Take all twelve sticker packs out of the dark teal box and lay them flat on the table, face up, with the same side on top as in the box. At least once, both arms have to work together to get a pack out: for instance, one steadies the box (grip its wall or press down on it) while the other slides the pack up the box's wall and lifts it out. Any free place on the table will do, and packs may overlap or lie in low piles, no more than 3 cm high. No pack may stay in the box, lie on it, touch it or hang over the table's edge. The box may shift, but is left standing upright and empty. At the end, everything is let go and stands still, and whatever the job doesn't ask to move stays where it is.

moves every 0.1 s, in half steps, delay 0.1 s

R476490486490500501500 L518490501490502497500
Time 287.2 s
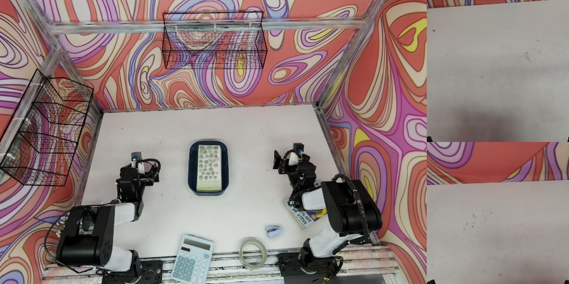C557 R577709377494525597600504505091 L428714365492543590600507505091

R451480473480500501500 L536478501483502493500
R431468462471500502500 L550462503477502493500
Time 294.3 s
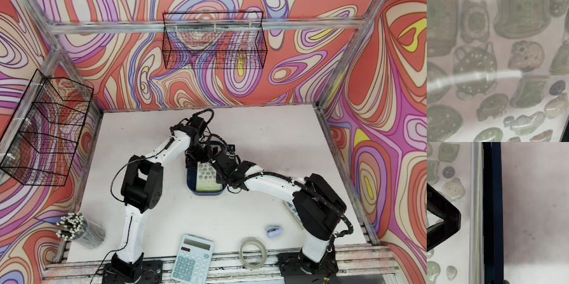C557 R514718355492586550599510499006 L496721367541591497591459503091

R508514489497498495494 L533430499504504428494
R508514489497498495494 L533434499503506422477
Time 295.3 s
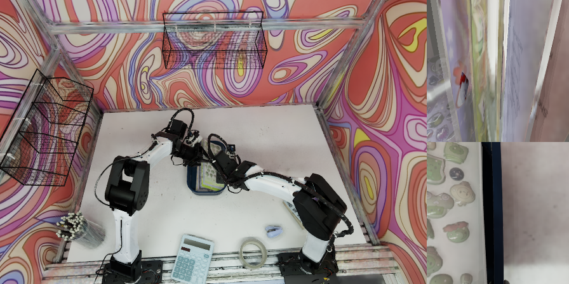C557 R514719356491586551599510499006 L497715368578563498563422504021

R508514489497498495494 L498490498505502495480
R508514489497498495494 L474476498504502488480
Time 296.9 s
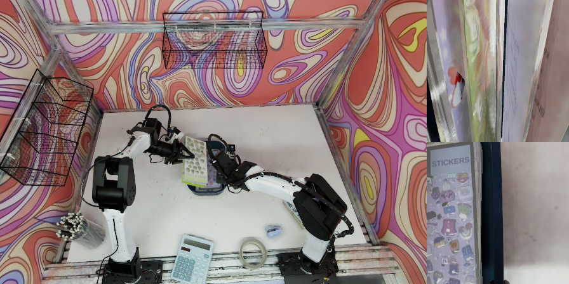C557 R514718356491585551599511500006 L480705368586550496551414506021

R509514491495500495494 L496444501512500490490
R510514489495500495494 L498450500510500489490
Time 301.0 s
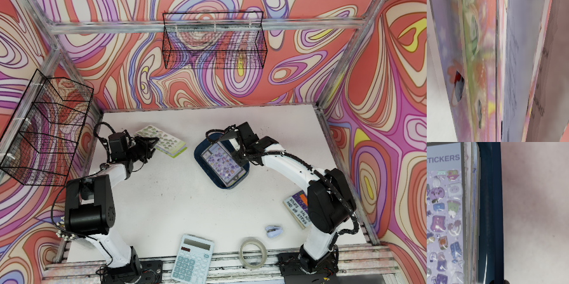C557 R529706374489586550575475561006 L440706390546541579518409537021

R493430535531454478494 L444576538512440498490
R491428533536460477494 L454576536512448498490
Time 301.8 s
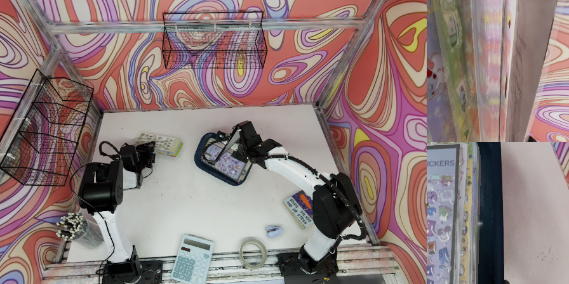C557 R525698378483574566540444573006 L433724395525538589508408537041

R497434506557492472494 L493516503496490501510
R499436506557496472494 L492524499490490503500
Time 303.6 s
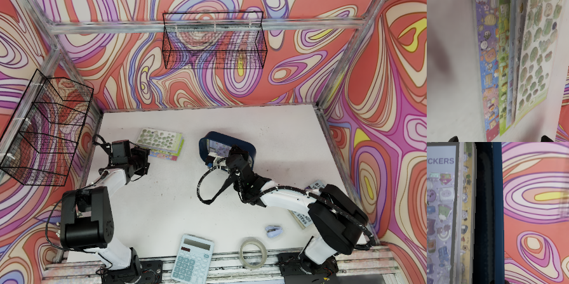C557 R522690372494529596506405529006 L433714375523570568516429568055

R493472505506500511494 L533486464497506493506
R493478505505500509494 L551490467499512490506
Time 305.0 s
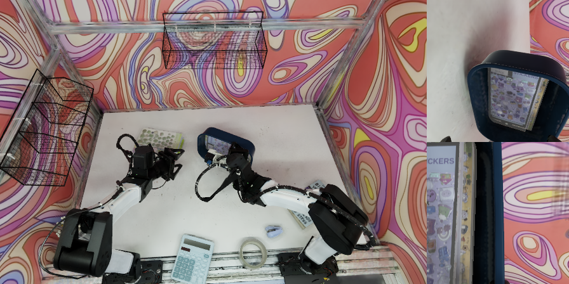C557 R521687373494526596511404526006 L473699365562544564520411542065

L538494499512506490500
L541502496507506491500
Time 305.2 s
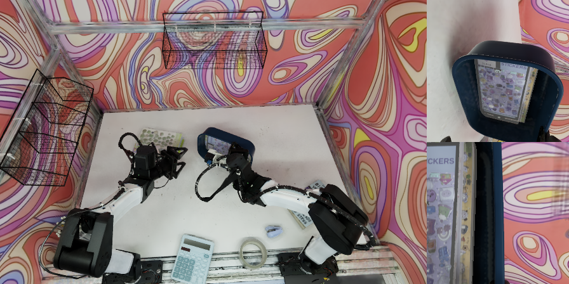C557 R521687373494526596511404526006 L475696365565540565519409537065

L535508497505506493500
L527510498505504493500
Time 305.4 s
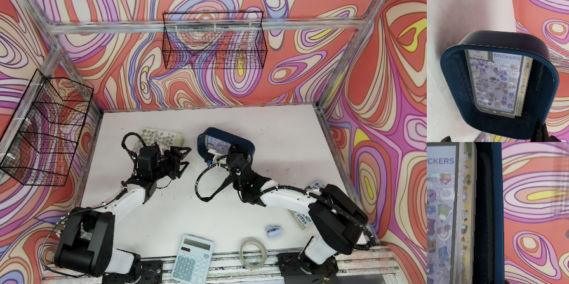C557 R521687373494526596511404526006 L479696365568537563518408535065

L520514499503502494500
L520514499503502494500
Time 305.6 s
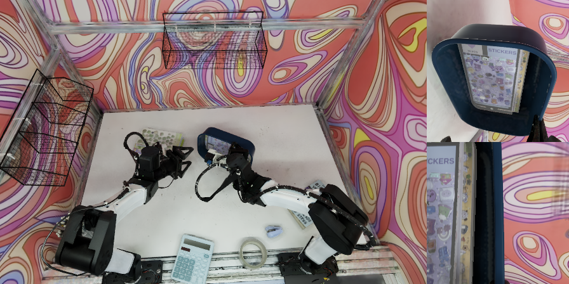C557 R521687373494526596511404526006 L481695365569535563518407533065

L520514499
L519514497501502496500
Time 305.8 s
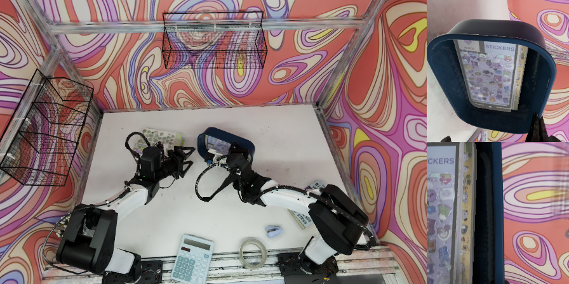C557 R521687373494525597511404526006 L482695365570534562517407532065

L517514496501500496500
L510516499
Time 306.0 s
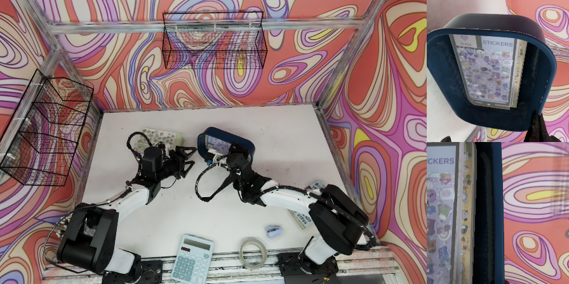C557 R521687373494525597511404526006 L484694364572533562517406530065

L506518501
L502522500
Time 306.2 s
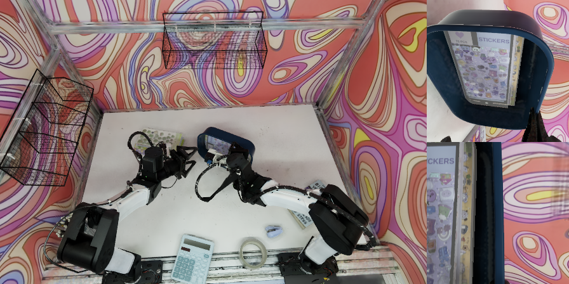C557 R521687373494525596511404526006 L484694364572532562516406530065

L500522500
L500522500
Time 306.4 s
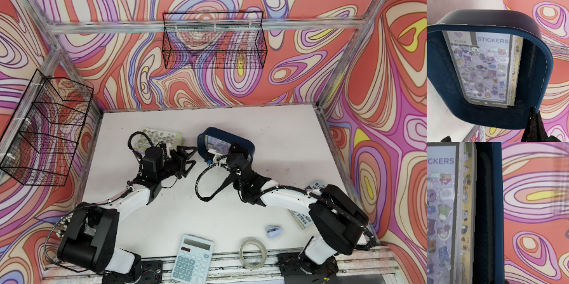C557 R521687373494525596511404526006 L484694364572532562516406529065

L500524500
L498520500
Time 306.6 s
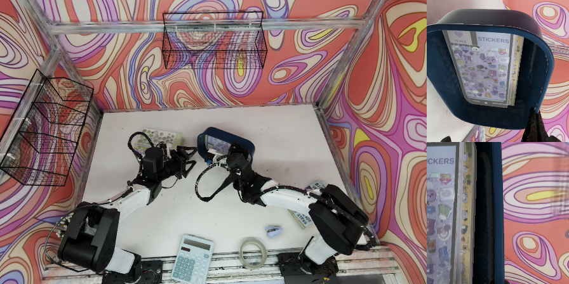C557 R521687373494525596511404526006 L485695364572532561516406530065

L498512502
L497502504
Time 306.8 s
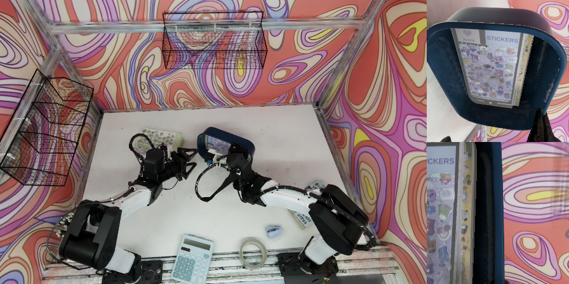C557 R521687373494525596511404526006 L485697364572533561516406532065

L497498504
hold
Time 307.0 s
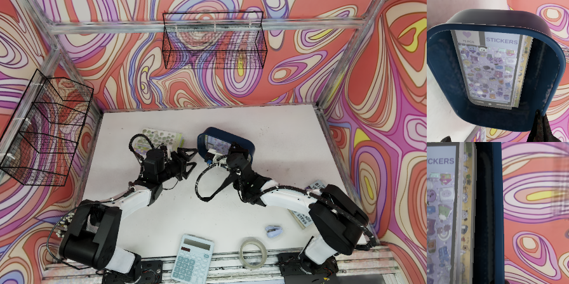C557 R521687373494525596511404526006 L484696364571532562515406531065

hold
hold
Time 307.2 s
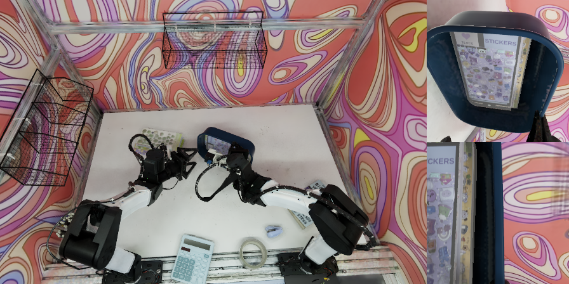C557 R521687373494525596511404526006 L484696364571532563515406531065

hold
R498500498500500498494 L521506519505500497500
R499500496503500496494 L545510537509498493500
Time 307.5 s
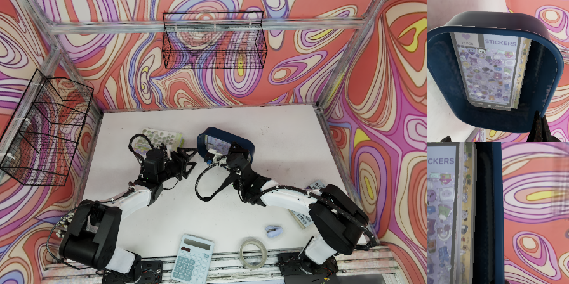C557 R521687373494525596511404526006 L485697365571532563515406531065

L547506539509498493500
R497500493507500495494 L551484550516496490500
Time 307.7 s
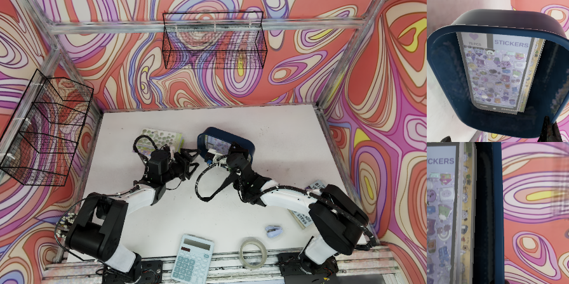C557 R521687373493525597511404526006 L490703366572534561516407534065

R497498493509500493494 L544460559524494487500
R499498494509502493494 L546460561524494487500
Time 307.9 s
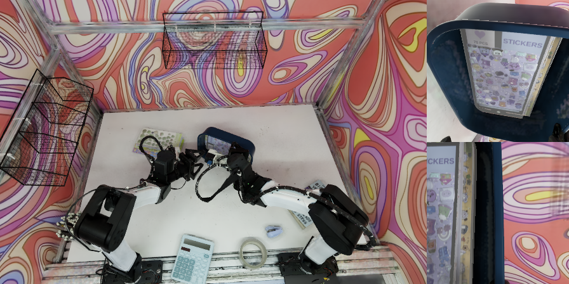C557 R521687372493524597510404524006 L493702369572530562514406530065

R497498495507502493494 L532468545520494491500
R495498493511502492494 L527468538520496491500
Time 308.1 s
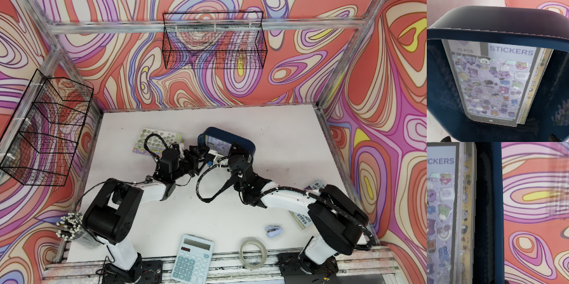C557 R521686372493522597510403522006 L496703372572527564512405527065

R495500491516502490494 L523466536520496489500
R495504491516502488494 L525468536520496489500
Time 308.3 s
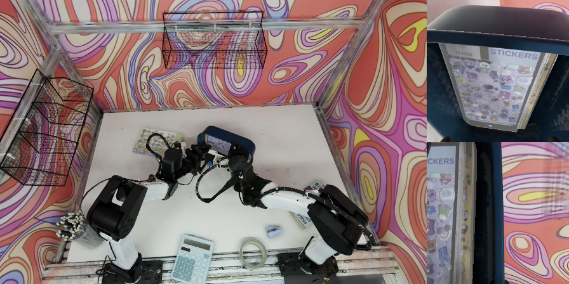C557 R521685372493518598509402519006 L498702374572524565510404524065

R493506493514502488494 L522472529518498490500
R491504493523504483494 L515466522522498489500
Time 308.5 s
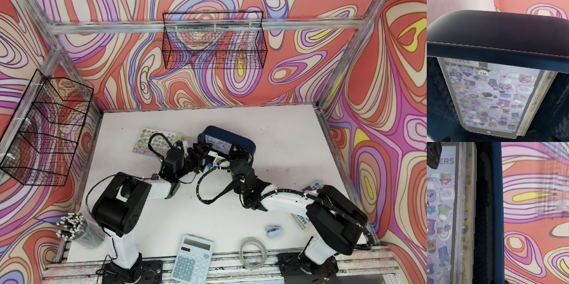C557 R521684371493514599507401515006 L500703376572521566508403522065

R489502490529504478494 L509462522528498486500
R491504491525504479494 L506464517526498488500
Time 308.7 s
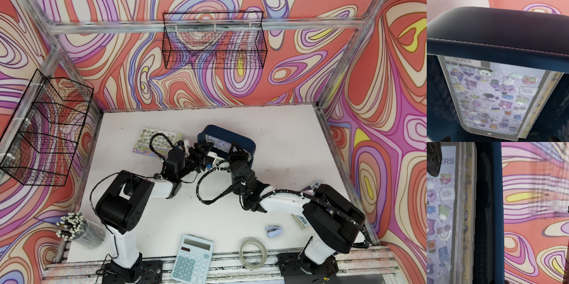C557 R520684370494508599504400508006 L500702377572517567506402518065

R493496491527504482494 L506466515524500489500
R495486491528504486494 L506464511524500489500
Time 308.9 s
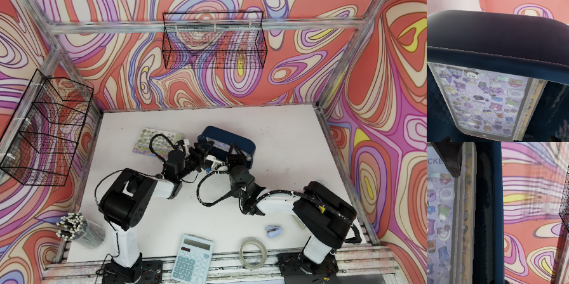C557 R520685370494503600499400503006 L500701378572512568504401513065

R493486491528502486494 L506466511522500489500
R491492491527502484494 L506472511522500489500
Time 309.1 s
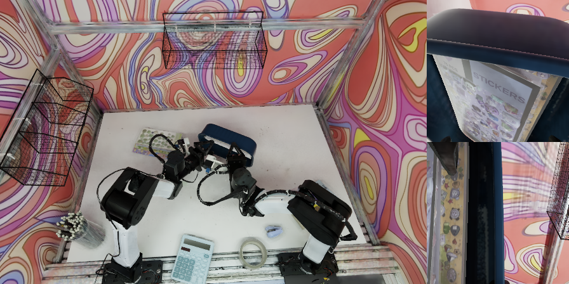C557 R520683370495495600497400495006 L501700378572508569502400509065

R491498493518500486494 L505472509517500492500
R491506495510500489494 L505468509515502492500
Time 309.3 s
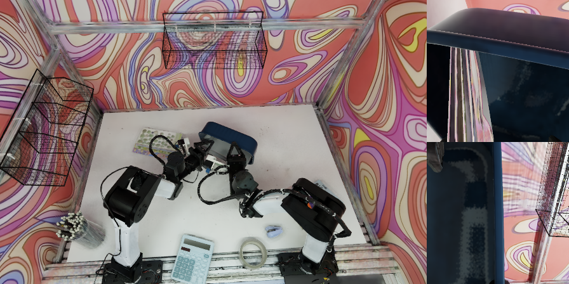C557 R521681370496489599496401489006 L501701378572506569501400507065

R489514494503498490494 L505464507513502494500
R488522496499498490494 L505470507511502495500
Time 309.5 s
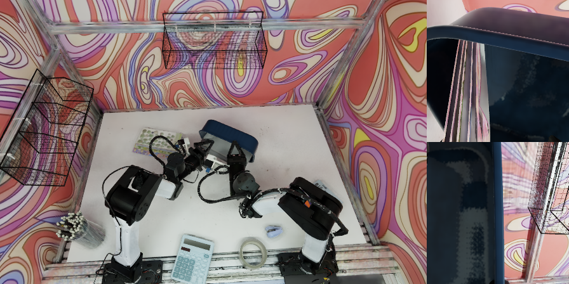C557 R521679369497486599496401486006 L501700378572504569500400506065

R486528496495498489494 L505474507509500495500
R486534498494498489494 L503476508508500497500
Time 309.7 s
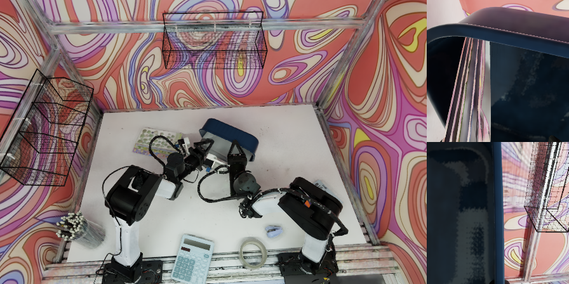C557 R521679369497485599496401485006 L501699379572503569500400505065

R486532498494498489494 L503478507507500497500
R492524499495498491494 L503484505507500497500
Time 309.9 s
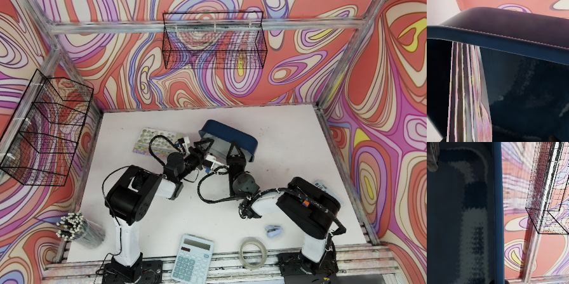C557 R520681369496486599494401486006 L501698379572502569499400503065

R496512499497498495494 L502490502
R498504500 L502496500
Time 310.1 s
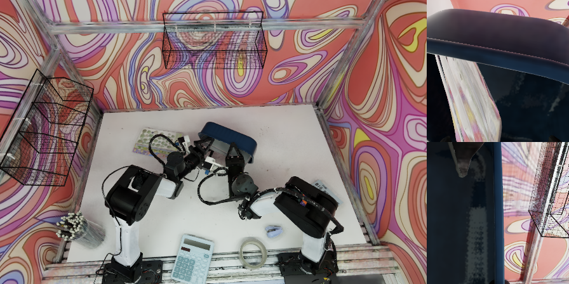C557 R519682369496487599492401487006 L501696379572500569498400502065

hold
hold
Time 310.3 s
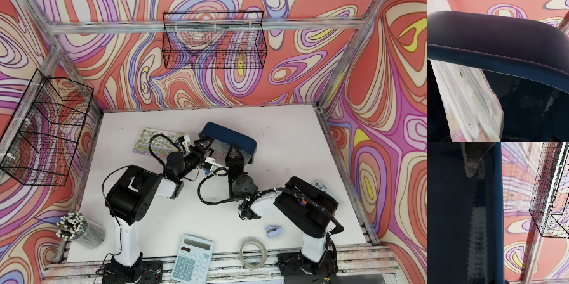C557 R519682369496487599492401487006 L501696379572499569498400501065

hold
hold
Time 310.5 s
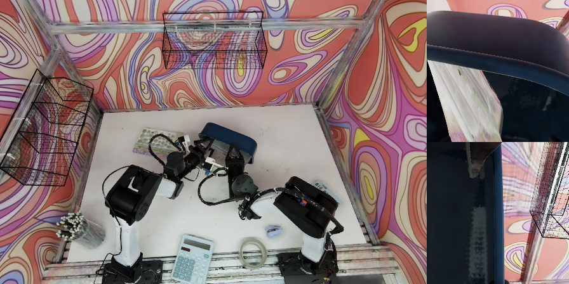C557 R519683369495488599491401488006 L501696379572499569498400501065

hold
hold
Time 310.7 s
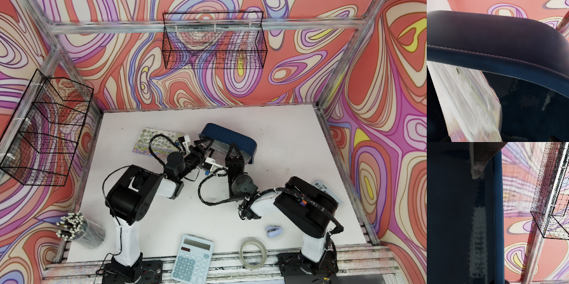C557 R519683369495488599491401488006 L501696379572499569498400501065

R500496500
R500494500
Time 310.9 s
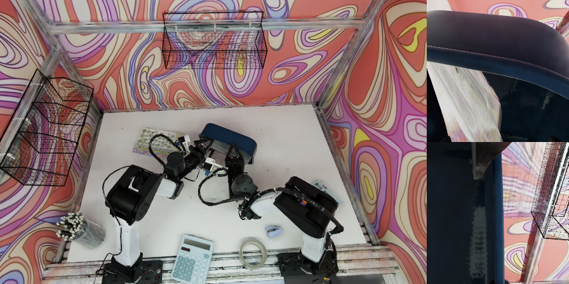C557 R519683369495488599491401488006 L501696379572499569498400501065

R500494500
R500494500
R500494500
R500496500
R500496500
R502496500
R502496500
R502496500 L501508504493500503500
R502496500 L503516507487502506500
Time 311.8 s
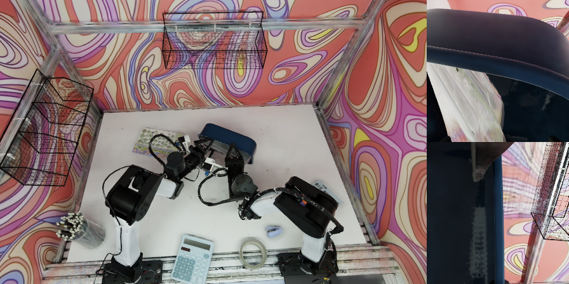C557 R519683369495488599491401488006 L501696379572500569498400501065

R502496500 L505526511476502511500
R502496500 L505530511469502516500
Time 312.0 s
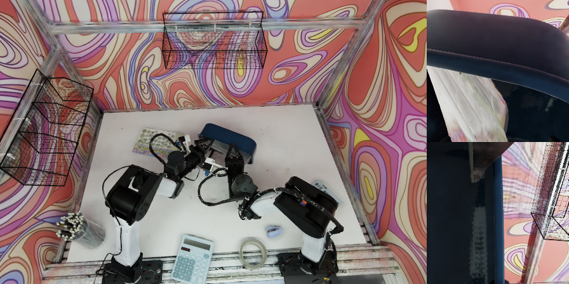C557 R519683369494488599491401488006 L502698381572503569500400505065

R502496500 L503532508461500521493
L503526507456500522493
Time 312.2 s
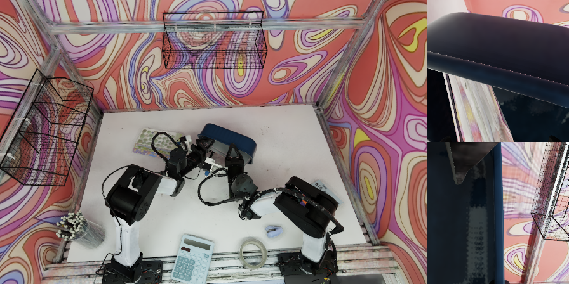C557 R519683369494488599491401488006 L502702382572513568504401515062

R500496498 L500508502467500517500
L496504497480502511494
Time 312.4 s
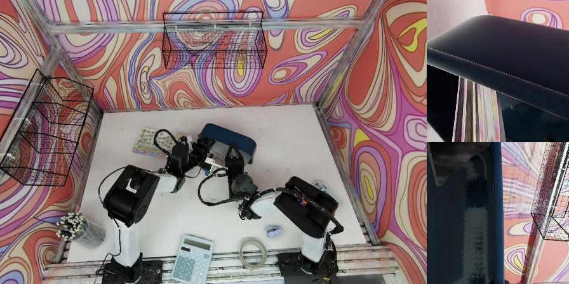C557 R519683369494488599491401488006 L503703383571522566508403523059

L495506489489502508494
L494508489495500505460
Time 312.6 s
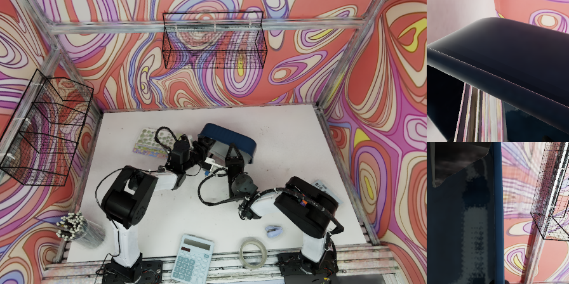C557 R519683369494488599491401488006 L503705383571526565510404528053

L494502489499500504460
L494504489502500502465
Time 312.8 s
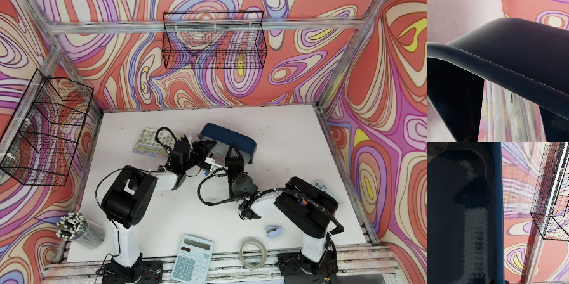C557 R519683369494488599492401487006 L503706382571527565510405529019

L494508489502500502482
L492512487502500502483
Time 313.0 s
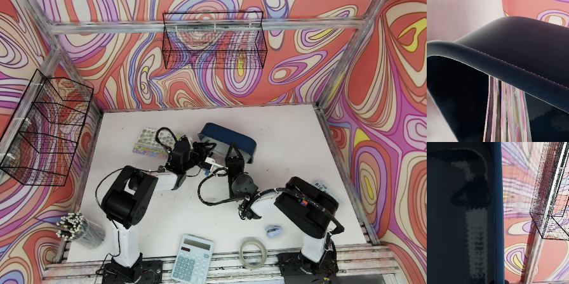C557 R519682369494488599492401487006 L503706382571527565511405529018

L492510489502500502483
L493510491
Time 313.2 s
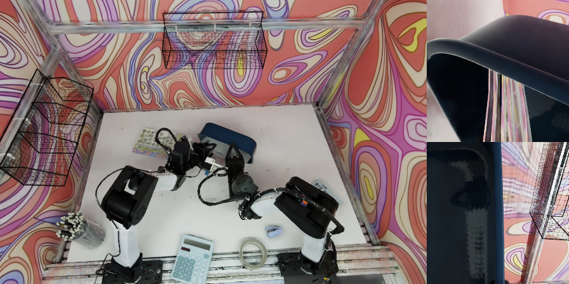C557 R519682369494488599492401487006 L503706382571527565510405529018

L493508493
L493506493
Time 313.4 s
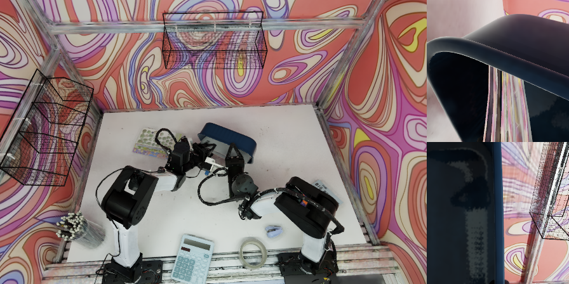C557 R519682369494488599492401487006 L503706382571527565510405528018

L493506493
L493506493
L495506495
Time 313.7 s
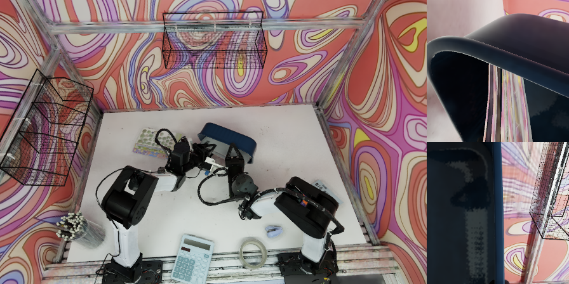C557 R519682369494488599492401487006 L503707381571527565511405528018

L496504497
L496502497
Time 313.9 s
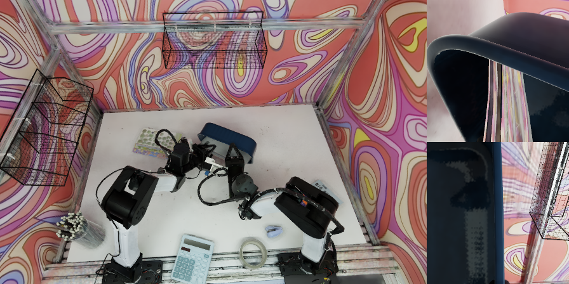C557 R519682369494488599492401487006 L502707381571527565511405528018

hold
hold
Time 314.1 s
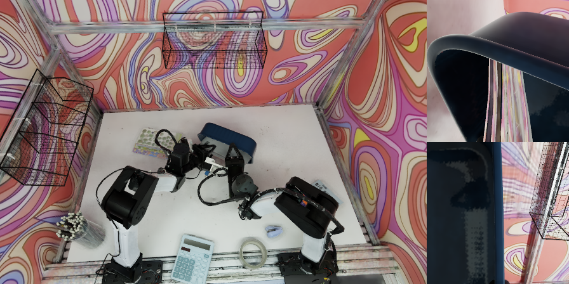C557 R519682369494488599492401487006 L502707381571527565511405527019

hold
hold
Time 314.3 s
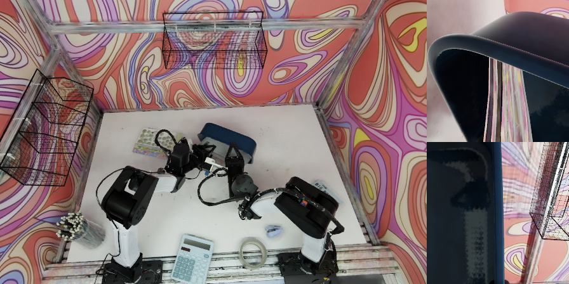C557 R519683369494488599492401487006 L502707381571527565512405527019

R513504506487502504494 L485502480493500503490
R525508512474504510494 L470504457487500506490
R536510515463504517494 L458502441483500508490
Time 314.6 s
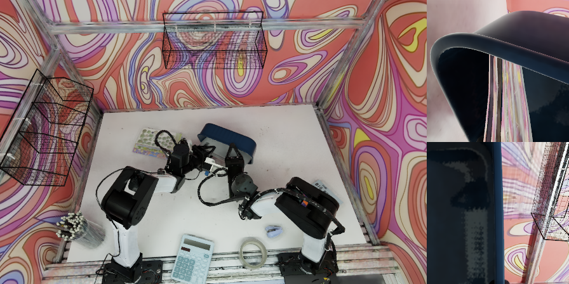C557 R519683369494492599493401492006 L501709377571530564513406530019

R542512518458506522494 L452496441483500508490
R545522525452508523494 L443498445480498509490
